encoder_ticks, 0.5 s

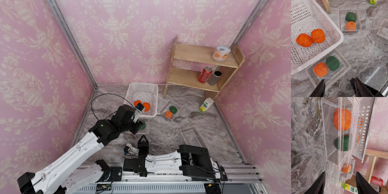R joints 87 123 77 -37 67 -7, 177 79 72, 92 -1 -38, 38 -1 92, 52. L joints -41 62 59 -43 0 0, 233 106 231, 53 -45 -72, -65 -76 0, 50. Camera -53 66 798, 63 0 -77, 0 -100 0
3036,3451,2930,1629,2810,1964,52,1580,2755,2715,1559,2043,2047,50

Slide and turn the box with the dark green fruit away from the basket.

3027,3465,2941,1621,2834,1963,51,1580,2755,2715,1559,2043,2047,50
